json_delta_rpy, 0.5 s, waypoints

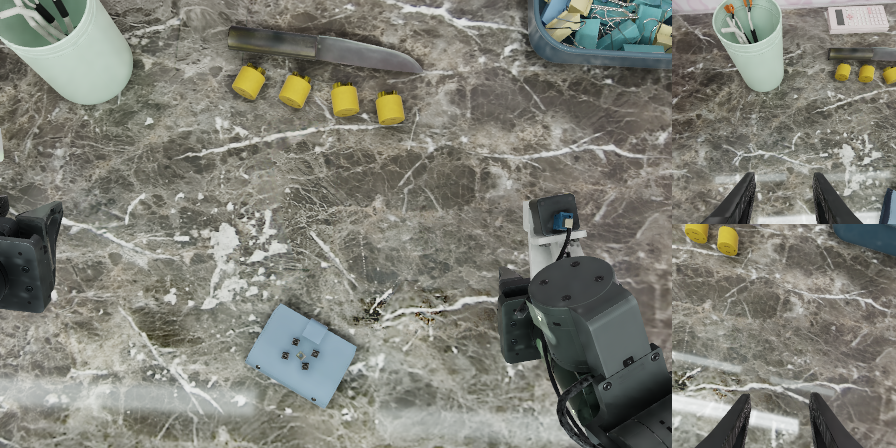R 277 -198 141, 56 4 -83, 16 -99 6, 43. L 326 253 218, 65 -8 -75, -12 -99 0, 44. Camera 225 4 768, 16 -2 -99, -1 -100 2

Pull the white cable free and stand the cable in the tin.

{"right": {"position": {"x": -21.8, "y": -20.5, "z": 54.9}, "rotation": {"roll": 3.3, "pitch": -3.9, "yaw": 1.8}}, "left": {"position": {"x": -59.7, "y": -12.9, "z": -9.6}, "rotation": {"roll": 0.5, "pitch": 2.8, "yaw": -1.3}, "grip": 0.48}}
